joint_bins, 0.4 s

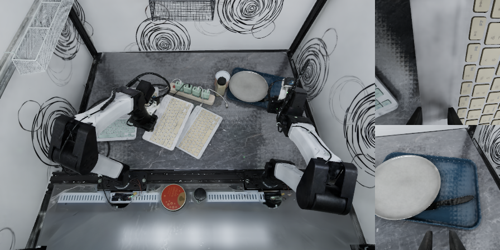R joints -11 59 28 -2 0 1, 320 -357 133, 81 -14 -57, -17 -98 -1, 21. L joints -26 82 54 -57 8 1, 214 201 77, 0 -9 -100, -40 -91 8, 26. Camera -168 28 854, 45 0 -89, -1 -100 -1

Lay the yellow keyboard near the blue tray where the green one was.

128 128 128 128 128 128 58 150 153 128 140 132 154 40
